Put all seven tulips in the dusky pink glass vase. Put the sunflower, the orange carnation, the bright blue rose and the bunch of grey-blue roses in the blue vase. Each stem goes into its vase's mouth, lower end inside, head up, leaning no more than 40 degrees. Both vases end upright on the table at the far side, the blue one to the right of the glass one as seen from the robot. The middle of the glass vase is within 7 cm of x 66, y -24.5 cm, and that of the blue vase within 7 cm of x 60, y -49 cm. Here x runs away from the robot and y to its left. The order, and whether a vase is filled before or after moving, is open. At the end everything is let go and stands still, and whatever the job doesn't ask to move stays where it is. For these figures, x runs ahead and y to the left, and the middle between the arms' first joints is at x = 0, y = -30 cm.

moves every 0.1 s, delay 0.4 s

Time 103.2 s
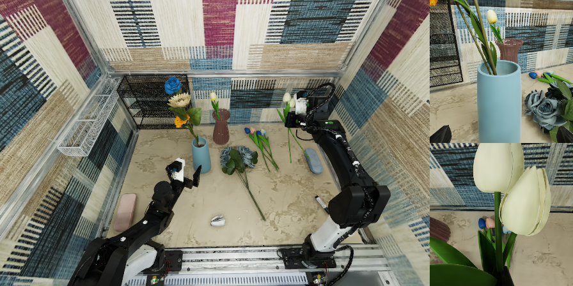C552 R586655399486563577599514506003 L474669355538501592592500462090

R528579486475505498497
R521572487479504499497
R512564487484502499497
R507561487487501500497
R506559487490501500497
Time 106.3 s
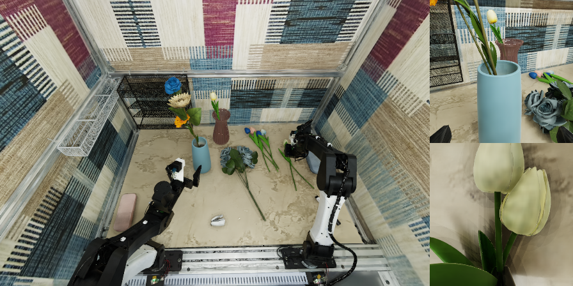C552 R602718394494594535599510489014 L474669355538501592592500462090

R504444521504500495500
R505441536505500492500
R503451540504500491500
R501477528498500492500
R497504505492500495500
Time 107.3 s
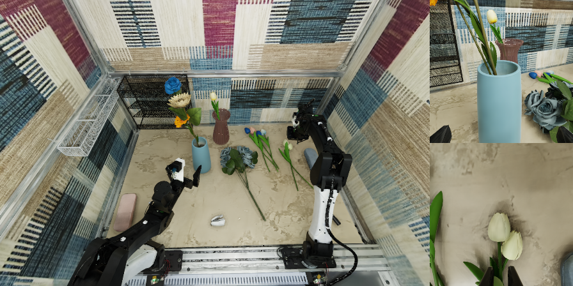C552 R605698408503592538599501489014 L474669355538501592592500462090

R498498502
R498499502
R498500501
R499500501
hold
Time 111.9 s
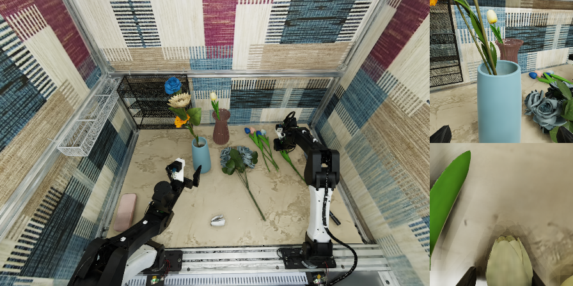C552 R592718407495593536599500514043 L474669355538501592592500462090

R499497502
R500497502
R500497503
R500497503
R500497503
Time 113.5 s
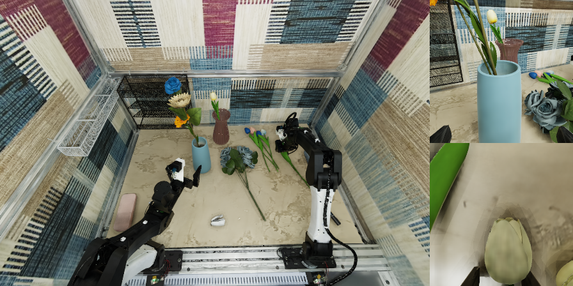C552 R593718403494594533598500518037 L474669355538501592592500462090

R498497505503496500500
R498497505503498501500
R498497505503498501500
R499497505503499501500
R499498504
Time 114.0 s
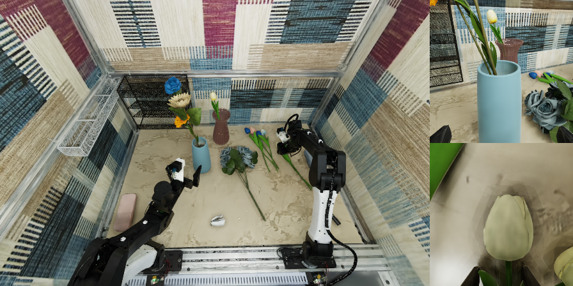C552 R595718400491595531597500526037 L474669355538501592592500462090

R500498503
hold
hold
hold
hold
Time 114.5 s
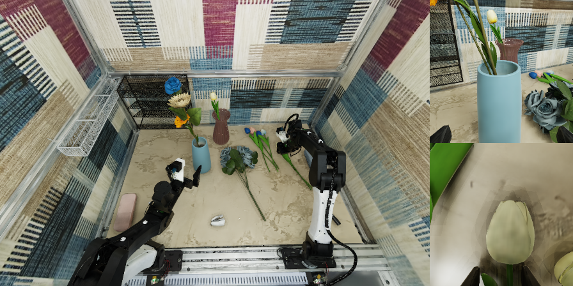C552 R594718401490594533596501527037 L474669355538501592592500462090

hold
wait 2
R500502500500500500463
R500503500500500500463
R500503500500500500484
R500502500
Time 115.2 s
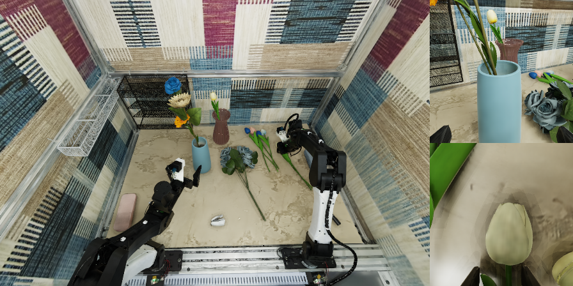C552 R594718401490594534596500527037 L474669355538501592592500462090

hold
hold
R498489503503500501499
R497477506505500502499
R494455511511500505499
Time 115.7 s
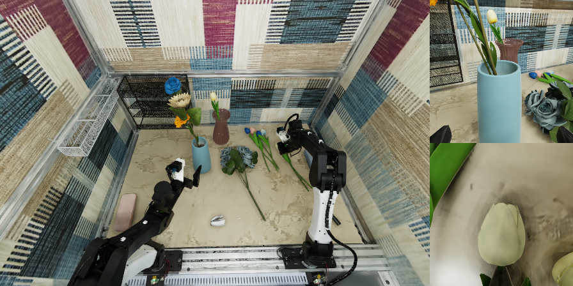C552 R594718401490593534596500527001 L474669355538501592592500462090

R491436516515500507499
R482419514519499508499
R474411511521499510499
R466407505521499511499
R460409502521499512499
R454414499519498512499
R454418498518498513499
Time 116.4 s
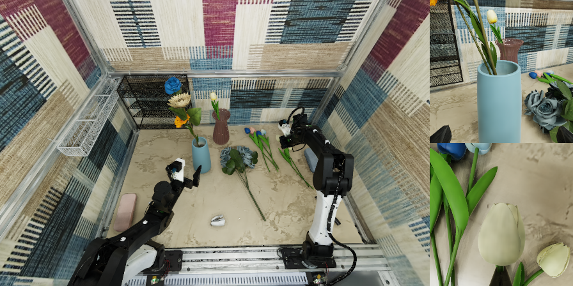C552 R592697404484586549596502528001 L474669355538501592592500462090

R456418499518498513499
R458412500520499513499
R456405500523499514499
R454402499525499514499
R451403498527498515499
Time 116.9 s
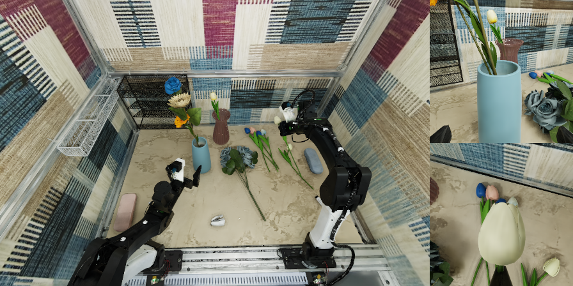C552 R579667403474571566595505532001 L474669355538501592592500462090

R450404499528499516499
R449406498530499517499
R449404499532500518499
R448403497535501519499
R448399496537501521499
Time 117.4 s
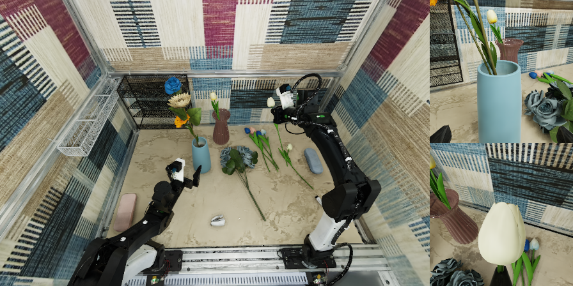C552 R561637401463548579592510538001 L474669355538501592592500462090

R448398496538502522499
R450397497539502523499
R453417513538503524499
R456445529535503523499
R467478540527504519499
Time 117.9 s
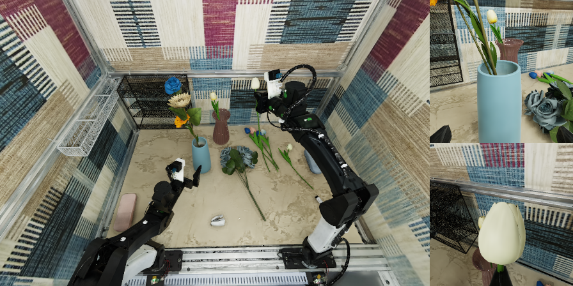C552 R536608398451509587587511548001 L474669355538501592592500462090

R477494540520503516499
R490493522514503512499
R499481504512502510499
R504474494510502509499
R504475493509502508499
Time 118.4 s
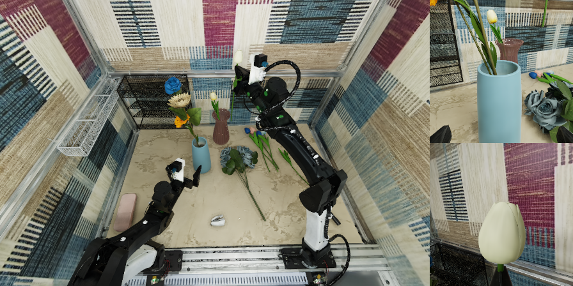C552 R518590406452469582584509553001 L474669355538501592592500462090

R502481495506502507499
R501487497504501506499
R499492499503501504499
R497501502
R496508506
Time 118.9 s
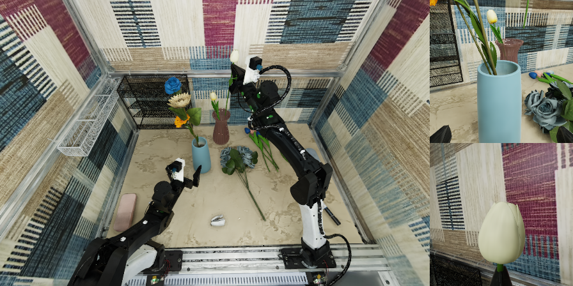C552 R517589410455460580585509552001 L474669355538501592592500462090

R496512507
R497509505
R499504502
hold
hold
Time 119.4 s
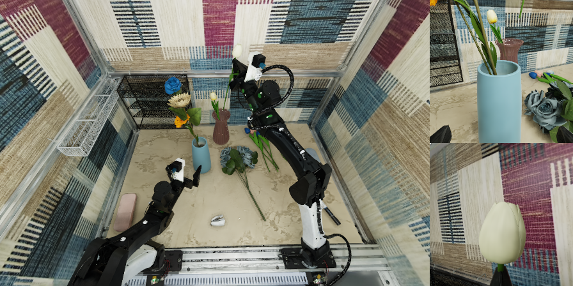C552 R517585409458454578585510552001 L474669355538501592592500462090

R497506505500500499499
R493512510501501498499
R489522519502502497499
R485530526504503495499
R485535526502503494499
R487535523500502494499
R490536518499502495499
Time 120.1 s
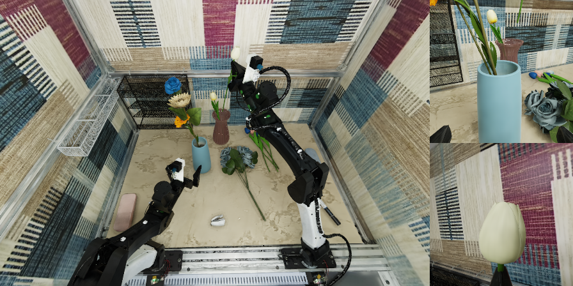C552 R516588411458455579585511552001 L474669355538501592592500462090

R491535515499501496499
R492543515498501496499
R491557517495501495500
R490568518492501493499
R491571517491501493499
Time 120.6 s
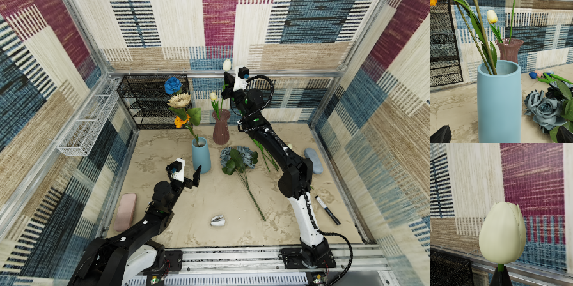C552 R510605422457461581586507550001 L474669355538501592592500462090

R493567514492500493499
R494562511492500493499
R496553508494500494499
R498548507496501495499
R499536504499501497499
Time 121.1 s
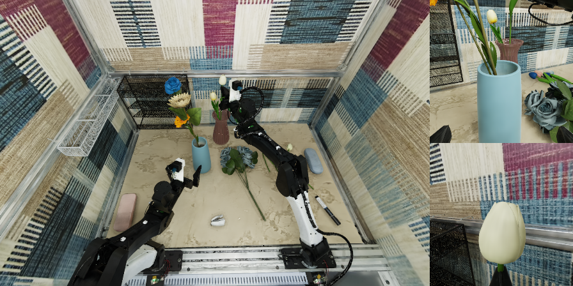C552 R507628427454473585587507549001 L474669355538501592592500462090

R500527502
R501515501
R501505500503500500500
R502501500504500500500
R502501500503500499500
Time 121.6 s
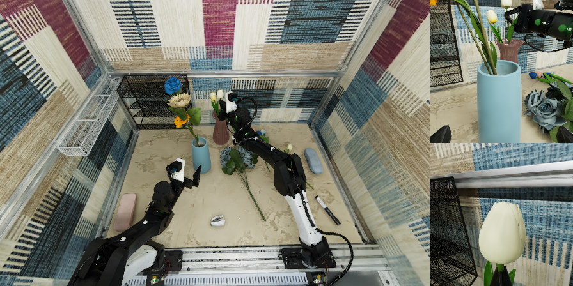C552 R506649430453485587587508548001 L474669355538501592592500462090

R501503500
R502505500
R502505501
R501504501
hold
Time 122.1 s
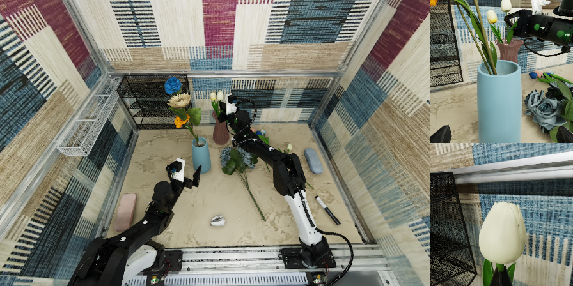C552 R506649430453483587587507548001 L474669355538501592592500462090

hold
hold
hold
hold
R500498500500500500540
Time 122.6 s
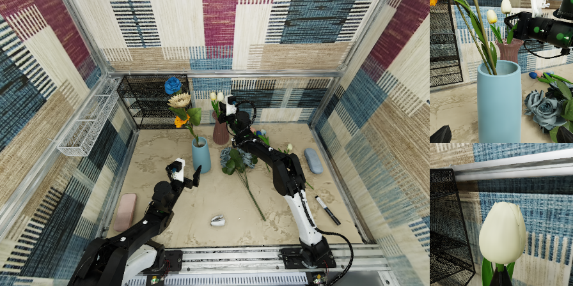C552 R506650430453483587587506548001 L474669355538501592592500462090

R500495499500500500540
R501490499500500500533
R501486499500500500509
R506483489500500500505
R511480480
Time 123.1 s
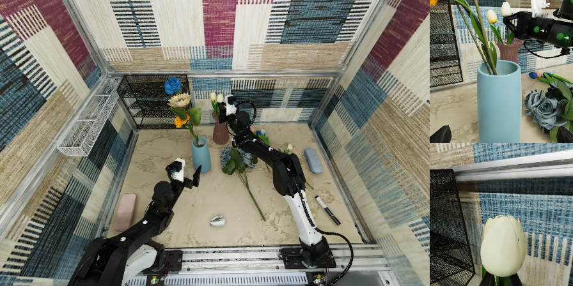C552 R506650430453483587587505548039 L474669355538501592592500462090

R520474463
R528454450503500502500
R535437442506501505500
R540430440507502506500
R551453451498506505500
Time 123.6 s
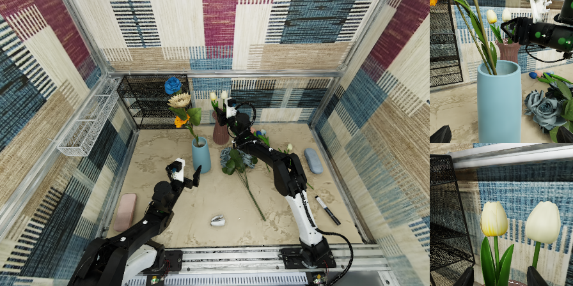C552 R507656428453489588588505548047 L474669355538501592592500462090

R561481462486509503500
R571511480474514501500
R577534491464517499500
R577549495458518499500
R575560492454517498500
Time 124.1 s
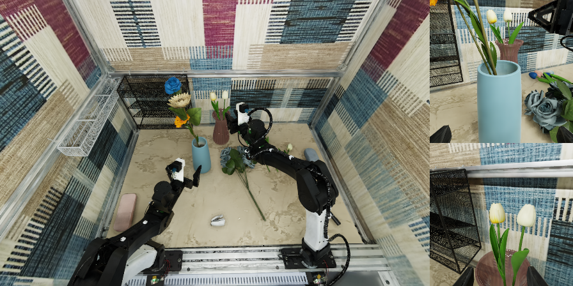C552 R521645406455493589589507546047 L474669355538501592592500462090

R575561488453517498500
R574553485454517498500
R573547483456517499500
R570553482455517499500
R569565480451516499500
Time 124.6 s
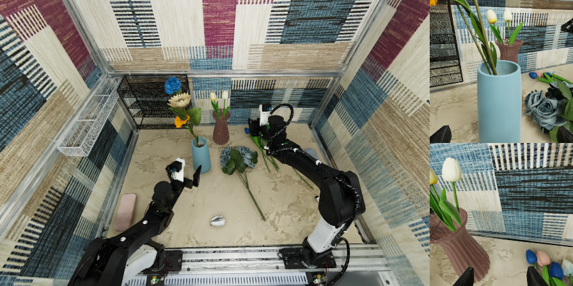C552 R552662405476536590597519518047 L474669355538501592592500462090

R568571475449516499500
R567567471449516499500
R565560467451516500500
R551546466458513500500
R539536463464511500500
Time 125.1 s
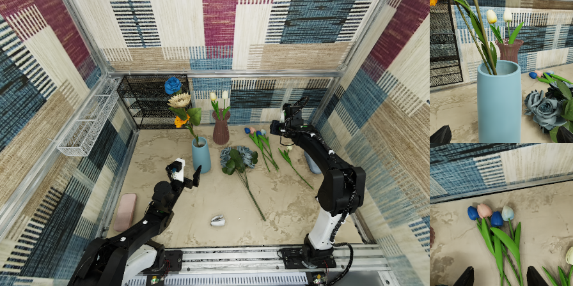C552 R582677406497574567598517486047 L474669355538501592592500462090

R519521462473507500500
R507508466481504501500
R500501471487502501500
R500499478491502501500
R500499482493502500500
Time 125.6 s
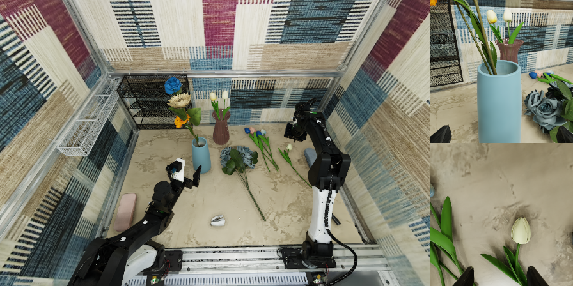C552 R602695405505595532594506466047 L474669355538501592592500462090

R501499483493502500500
R501498485494502500500
R501497488496502500500
R501498492
R501498495
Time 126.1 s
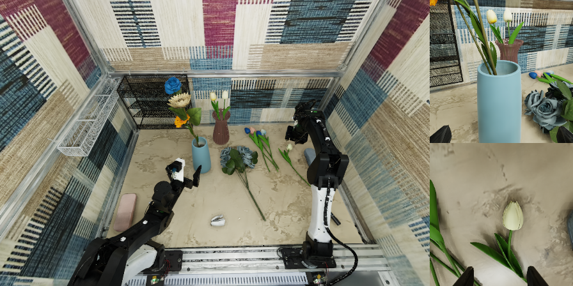C552 R602695400505597525593504465047 L474669355538501592592500462090

R501498497
R500497498
R500497499
R500496500
R500496500
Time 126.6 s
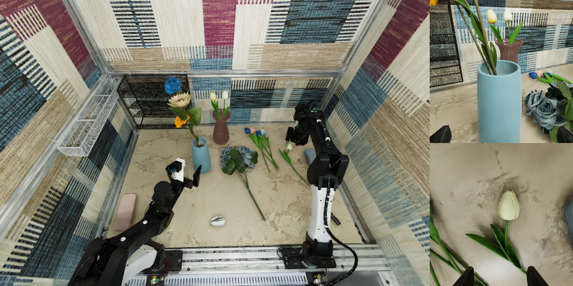C552 R602695398505598521593503463047 L474669355538501592592500462090

R500496500
R500495501
R500496502
R500498502
R500499502
